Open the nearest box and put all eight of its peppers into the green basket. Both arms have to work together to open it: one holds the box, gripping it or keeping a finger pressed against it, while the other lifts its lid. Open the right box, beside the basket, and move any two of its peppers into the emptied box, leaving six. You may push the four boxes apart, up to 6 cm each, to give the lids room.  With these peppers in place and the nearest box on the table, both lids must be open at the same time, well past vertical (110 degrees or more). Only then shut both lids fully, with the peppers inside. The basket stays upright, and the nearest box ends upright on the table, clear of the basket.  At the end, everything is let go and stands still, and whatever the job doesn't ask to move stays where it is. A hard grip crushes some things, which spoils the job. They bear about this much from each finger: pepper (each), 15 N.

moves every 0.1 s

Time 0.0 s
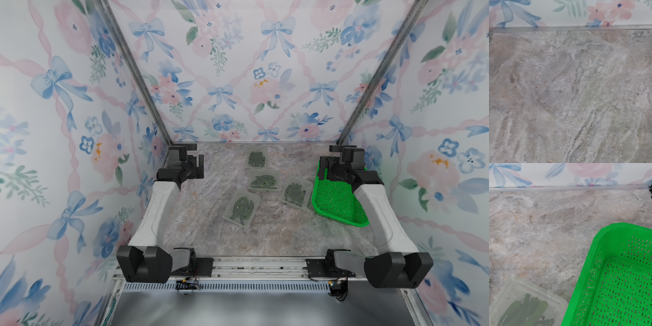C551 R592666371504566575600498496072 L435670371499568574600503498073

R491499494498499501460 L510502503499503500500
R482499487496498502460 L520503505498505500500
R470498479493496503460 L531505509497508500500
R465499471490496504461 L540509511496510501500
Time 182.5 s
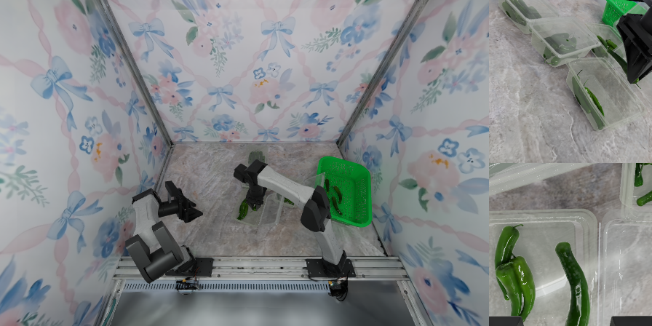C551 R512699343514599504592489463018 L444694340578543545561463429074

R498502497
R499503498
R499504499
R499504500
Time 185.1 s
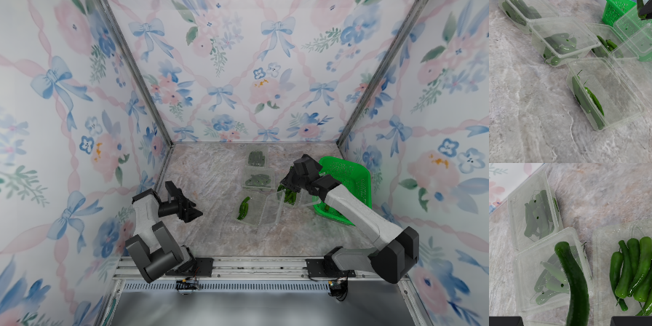C551 R545675367482570569580551468018 L444694340578543545561463429074

R529466523504492495500
R531469517499490492500
R535479508493490489500
R538488502489490487500
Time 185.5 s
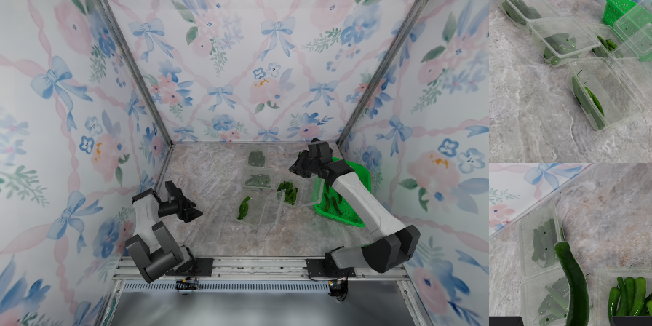C551 R555663377483569570584548473018 L444694340578543545561463429074

R540493497487490486500
R541494495487490487500
R543495492487490487500
R544496492487490487500
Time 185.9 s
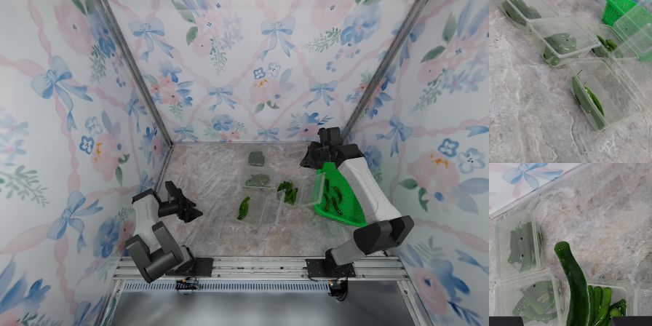C551 R566660380488577563589536473018 L444694340578543545561463429074

R544499492487490487500
R544502491487490487500
R544507490487490487500
R545509490487490487500
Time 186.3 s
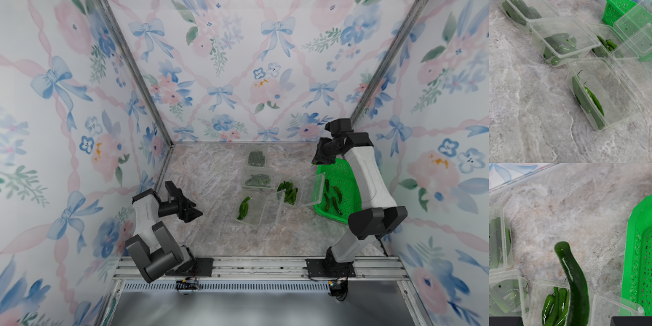C551 R581660382495585553595521475018 L444694340578543545561463429074

R544512490489494489500
R544514492492498491500
R543516491494502493500
R544519494497504494500
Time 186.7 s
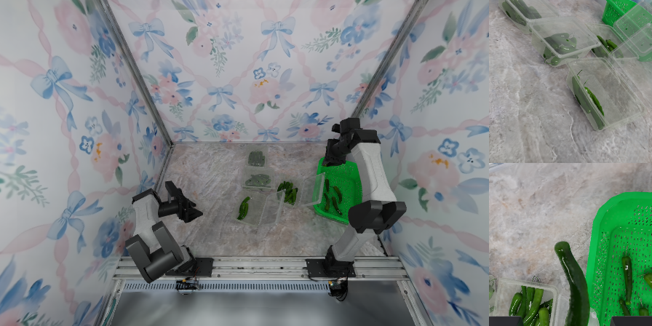C551 R594664381501589546596513474018 L444694340578543545561463429074

R543524495497505494500
R542524498500506494500
R540520501503506493500
R539518503505506493500
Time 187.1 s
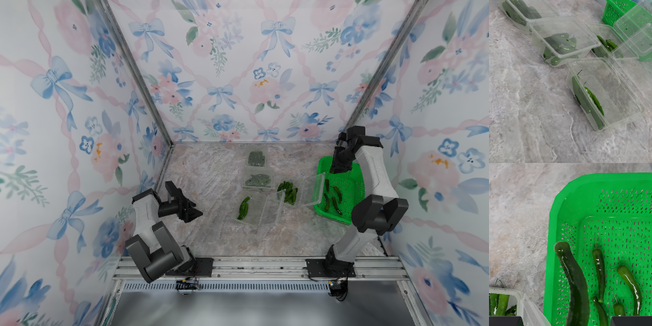C551 R606676379506592538594508466018 L444694340578543545561463429074

R539516503506506493500
R539515503507506493500
R539515503508506492500
R539516503507506492500
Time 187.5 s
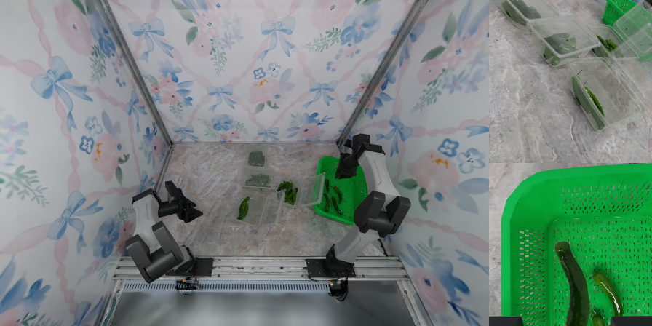C551 R615685378511592537591506460018 L444694340578543545561463429074

R538517503507507492500
R538517504507507491500
R538520503506508491500
R538522503505509491500
